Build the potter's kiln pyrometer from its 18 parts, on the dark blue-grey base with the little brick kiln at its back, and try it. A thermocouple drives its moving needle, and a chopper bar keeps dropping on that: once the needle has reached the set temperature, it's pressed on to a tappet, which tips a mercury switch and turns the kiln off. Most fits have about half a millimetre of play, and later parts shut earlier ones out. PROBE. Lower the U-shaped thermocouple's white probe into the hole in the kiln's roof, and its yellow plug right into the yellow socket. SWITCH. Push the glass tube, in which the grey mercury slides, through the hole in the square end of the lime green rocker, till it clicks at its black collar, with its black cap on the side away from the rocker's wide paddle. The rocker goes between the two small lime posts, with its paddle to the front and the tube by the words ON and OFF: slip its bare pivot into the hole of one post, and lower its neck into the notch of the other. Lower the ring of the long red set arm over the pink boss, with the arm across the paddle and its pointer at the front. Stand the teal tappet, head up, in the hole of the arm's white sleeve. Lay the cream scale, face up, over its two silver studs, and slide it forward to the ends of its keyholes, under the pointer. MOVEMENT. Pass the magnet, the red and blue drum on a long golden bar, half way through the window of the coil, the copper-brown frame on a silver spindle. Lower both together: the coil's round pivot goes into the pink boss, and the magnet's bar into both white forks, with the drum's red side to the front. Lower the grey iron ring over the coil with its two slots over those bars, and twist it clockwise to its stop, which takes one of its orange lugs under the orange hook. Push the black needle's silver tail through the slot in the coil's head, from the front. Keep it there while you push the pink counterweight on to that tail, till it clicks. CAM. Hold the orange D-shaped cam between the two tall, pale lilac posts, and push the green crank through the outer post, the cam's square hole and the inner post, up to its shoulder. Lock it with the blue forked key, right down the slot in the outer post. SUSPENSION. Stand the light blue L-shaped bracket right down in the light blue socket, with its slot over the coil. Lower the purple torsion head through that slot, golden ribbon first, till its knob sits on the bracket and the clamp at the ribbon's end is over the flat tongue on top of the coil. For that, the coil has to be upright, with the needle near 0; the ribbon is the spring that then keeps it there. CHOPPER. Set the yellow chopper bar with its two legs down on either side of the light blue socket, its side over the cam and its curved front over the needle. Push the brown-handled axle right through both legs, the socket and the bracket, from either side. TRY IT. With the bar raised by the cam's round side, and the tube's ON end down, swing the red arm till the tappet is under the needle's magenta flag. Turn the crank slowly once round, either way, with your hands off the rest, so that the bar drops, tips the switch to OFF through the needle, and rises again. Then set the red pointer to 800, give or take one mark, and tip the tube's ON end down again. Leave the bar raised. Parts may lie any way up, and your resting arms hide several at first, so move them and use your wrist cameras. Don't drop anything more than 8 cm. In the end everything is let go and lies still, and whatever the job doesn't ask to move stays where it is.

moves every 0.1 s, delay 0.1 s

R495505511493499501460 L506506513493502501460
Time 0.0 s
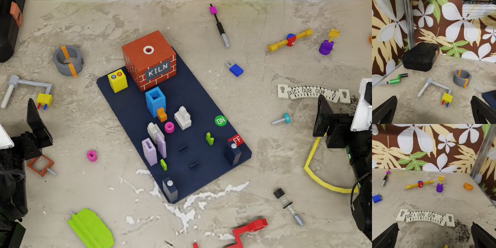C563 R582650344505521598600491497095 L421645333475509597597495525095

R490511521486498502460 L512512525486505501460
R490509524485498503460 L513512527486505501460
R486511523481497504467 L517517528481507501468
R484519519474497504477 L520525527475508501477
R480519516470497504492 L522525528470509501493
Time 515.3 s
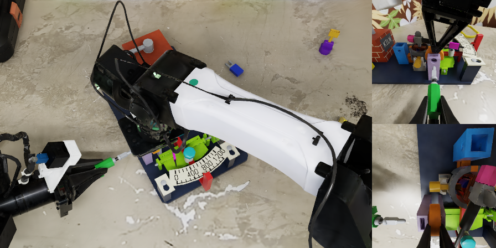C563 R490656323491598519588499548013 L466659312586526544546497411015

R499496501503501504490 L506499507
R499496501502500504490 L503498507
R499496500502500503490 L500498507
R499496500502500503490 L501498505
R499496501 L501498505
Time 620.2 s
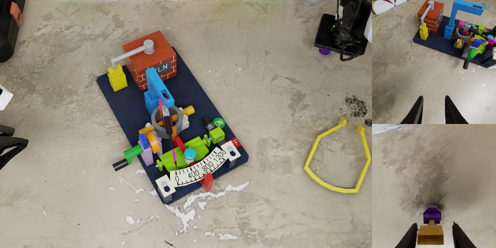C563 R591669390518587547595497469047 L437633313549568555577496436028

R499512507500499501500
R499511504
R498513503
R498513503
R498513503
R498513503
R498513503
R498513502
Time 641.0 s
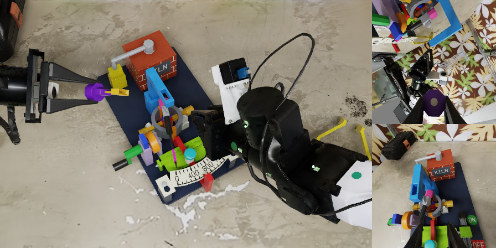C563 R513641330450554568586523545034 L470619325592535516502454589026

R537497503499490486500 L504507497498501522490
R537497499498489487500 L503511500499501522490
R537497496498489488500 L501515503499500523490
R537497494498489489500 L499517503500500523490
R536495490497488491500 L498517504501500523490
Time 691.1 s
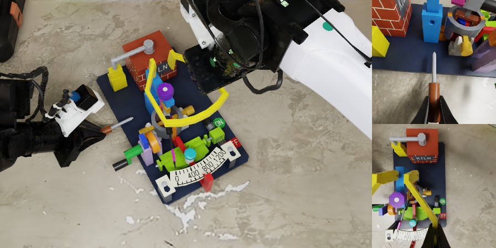C563 R514626340485590541588494547006 L461668333570563535551491414013

R486501505503498505495 L504483514510502498490
R488500503502498504495 L503485512509501498490
R491498500501498503495 L502488510506500499490
R492497499501498502495 L500491508504500500490
R492497498500498502495 L500494505
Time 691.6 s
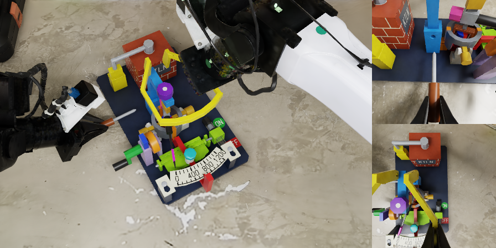C563 R512627341482589542588495547006 L462665336572558538549496413013

R493497498 L499496502
R493497498
R494497499
R495497501
R496497502 L499501499
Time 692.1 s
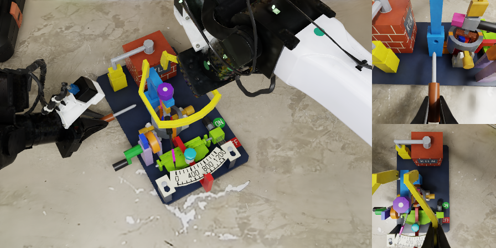C563 R511627341482589542587495548006 L462664337572557539549498413013

R497496503 L499502499
R498495503 L499502499
R498494502 L499502499
R499495502
R500497501
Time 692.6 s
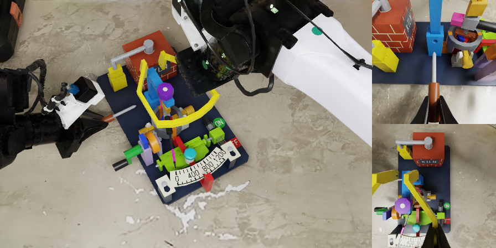C563 R510627341481589541587496549006 L462664337572558539549498413013

R500498501
R500498501
R500498501
R500498501
R500498501
R500498501
R500498501
hold
R497507504502500503495
R495514507504501506495
R497526506503501505495
R501529502502501503495
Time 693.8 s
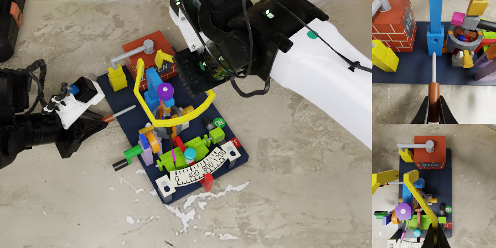C563 R509631342479588542587497549006 L462664337572558539549498413013

R500521502503501503495
R500514502504501504495
R500508502504501504495
R502505500503501503495
R502504498502500502495
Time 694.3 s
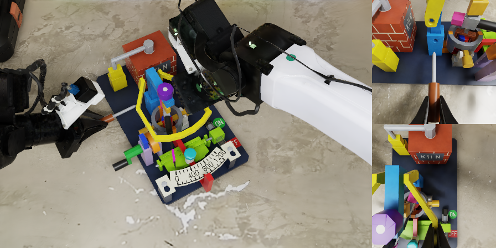C563 R509642342479588542587497549006 L462664337572558539549498413013

R503504496
R504504495
R505504495
R505503495500500501495
R505503495
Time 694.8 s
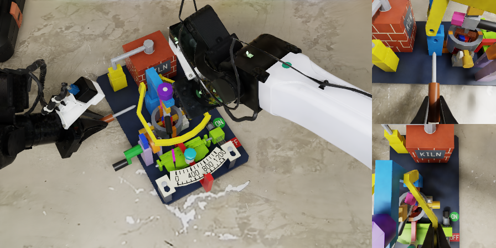C563 R508646342479588542587497549006 L462664337572558539549498413013

R504501495
R504500495
R505498496
R505497497
R505497496
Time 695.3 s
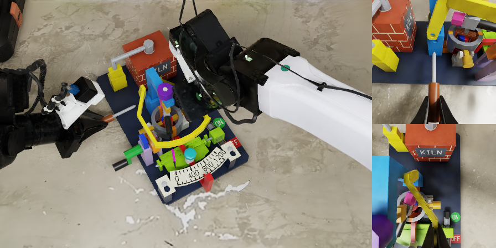C563 R508648341478588542587498550006 L462664337572558539549498413013

R505497496
R504497496
R502498498
hold
hold
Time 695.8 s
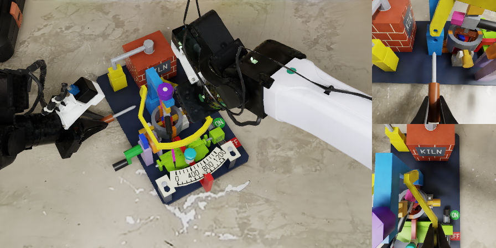C563 R509647340477588543587498550006 L462664337572558539549498413013

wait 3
R501503502
R503505503500501499495
R503505503
R502504502
R502503502
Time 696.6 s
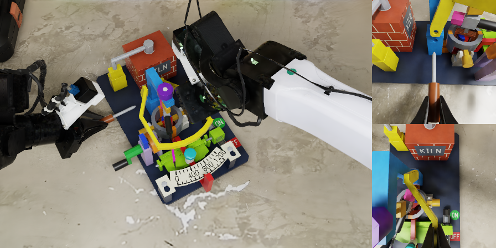C563 R509647340477588543587498550006 L462664337572558539549498413013

R501503502
R501503502
R501503502
R501503502
R501503501
R501503501
R501503501
R500503501
R500503501
R500503501
R500503500
R500503500
R500502500
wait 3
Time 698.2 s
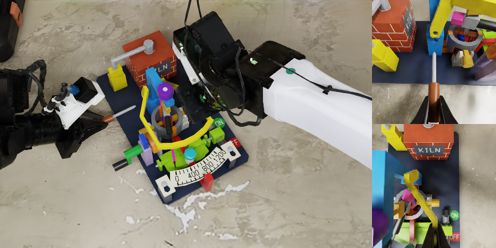C563 R510648341478588542587498549006 L462664337572558539549498413013

hold
R500501500
R500501501
R500501500
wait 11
R500501501
R500503501
R500506502
R500508502
R500510502
R499510501
R499507501
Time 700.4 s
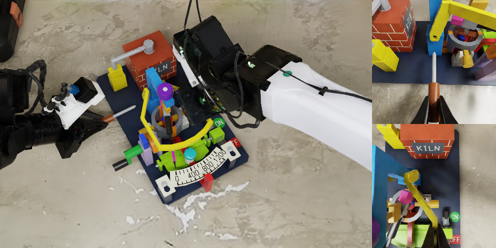C563 R510651341478588542587498549006 L462664337572558539549498413013

R499506501
R499506501
R500506500
R500504500
hold
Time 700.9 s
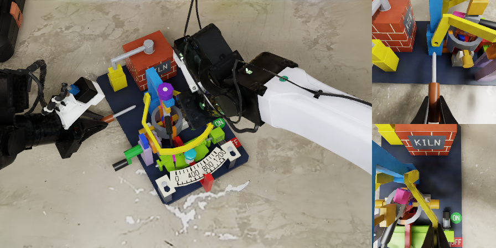C563 R510654341479588542587498549006 L462664337572558539549498413013

R499498502
hold
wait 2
L502500503500499501490
L504500505499498502490
L504499507499498502490
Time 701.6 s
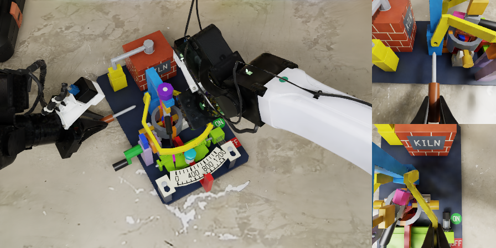C563 R510654341478588542587498549006 L462664337572558539549498413013

L506499507500499502490
L507498508500500501490
L509498507500501501490
L507499507
L504501506
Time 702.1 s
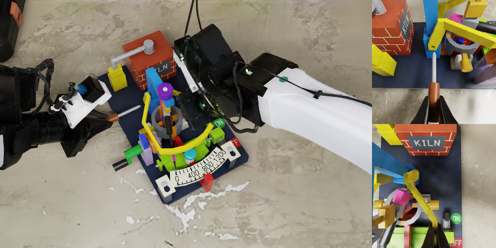C563 R510654341478588542587498549006 L465664337571559538548499412013

L501502505
L501501505
L501501505
L501501504
L501502502
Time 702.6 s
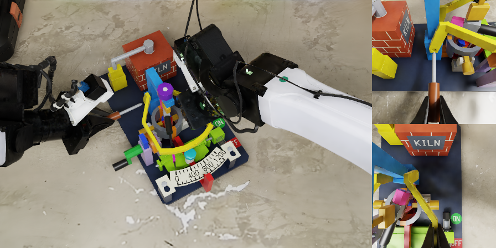C563 R510654341478588542587498549006 L465663338571559538548500412013

hold
hold
hold
hold
hold
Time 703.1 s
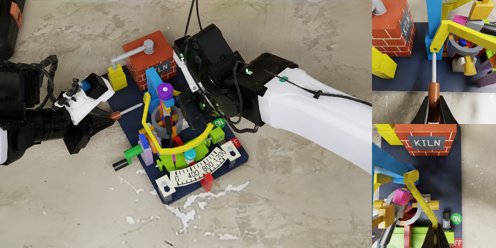C563 R510654341478588542587498549006 L466664338571560538548499412013

L501498502502500500490
L503497504
L503497505
L505497507
L506498507
L505498505
L506497506
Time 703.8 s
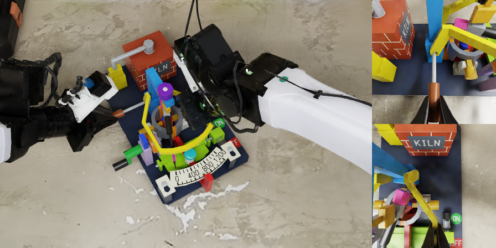C563 R510654341478588542587498549006 L467664339571560538548499412013

L506497507
L507497508
L508498507502500499490
L505500504
L503501502500500499490
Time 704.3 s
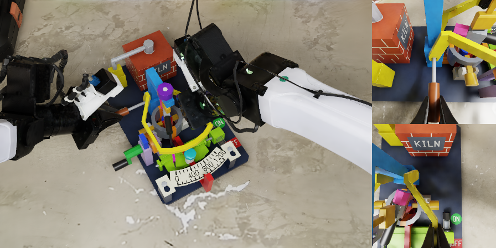C563 R510654341478588542587498549006 L469664341571560537548498412013

L503501502
hold
hold
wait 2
L502501502
L505500504
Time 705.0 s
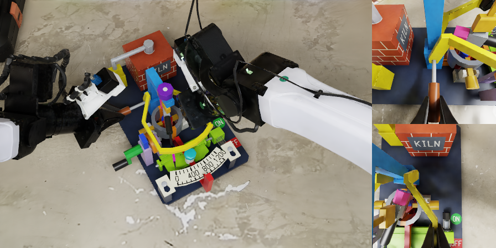C563 R510654341478588542587498549006 L470664341571560537548498412013

L504500503
L505500503
L505499503
L507499505
L507499505
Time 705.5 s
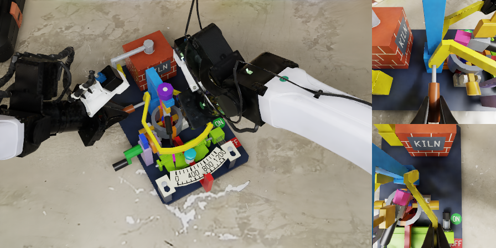C563 R510654341478588542587498549006 L472664342571559537547498412013

L507500505
L507499505
L508500505
L509500505
L507500504
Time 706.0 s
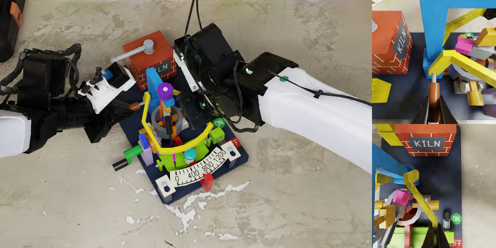C563 R510654341478588542587498549006 L475664344572559537547497412013

L503500502
hold
hold
hold
R500501499499500499516
R501502498499500498516
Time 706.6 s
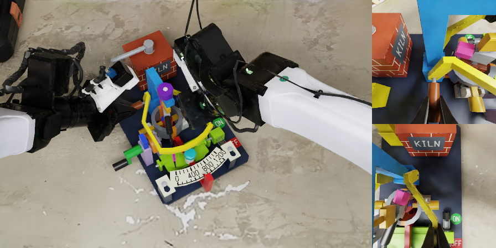C563 R510654341478588542587498549007 L476664345571559537548498412013

R504489491499500498513
R507478483498501498500
R509476483498501497500
R510463483499500499500 L501500501
R512455484499498500500 L502500502
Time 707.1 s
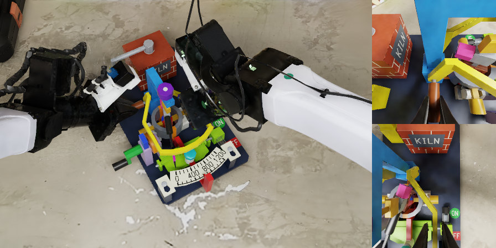C563 R511650339479589541587498549020 L477664345571560537548498412013

R514455484498497500500 L503500503
R526465485497494501500 L504500503
R538478486497492502500 L505500503
R544489488496492501500 L505500502
R545495486497491502500 L504500502
